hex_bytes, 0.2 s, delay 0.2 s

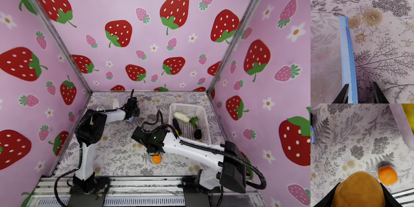R -22 647 242, -9 92 37, 81 28 -51, 61. L -165 780 559, 10 76 64, 99 0 -15, 34. Camera 796, 0 77 64, 100 0 0

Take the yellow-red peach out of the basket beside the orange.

6A17B78628237E57AB76A8047FB804800800800A23
